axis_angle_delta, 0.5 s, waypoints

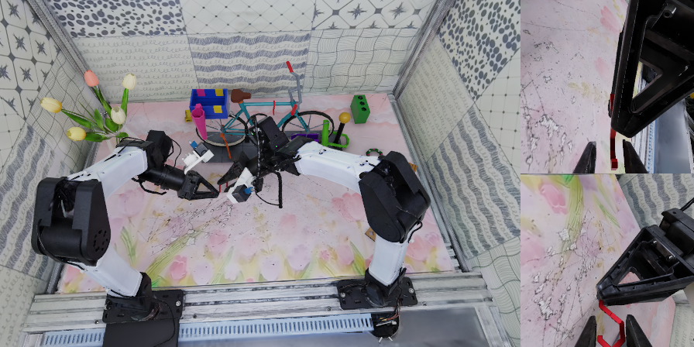R 271 81 157, -15 84 -52, 49 52 70, 21. L 259 117 141, -16 -85 -50, -66 -28 70, 20. Camera -117 2 858, 51 -2 -86, -5 -100 -1

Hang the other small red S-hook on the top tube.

right rotation: 0.55 0.21 0.81 0.2; gripper: 0.0
left position: -0.2 0.0 0.1; rotation: -0.23 -0.78 0.58 1.0; gripper: 2.0
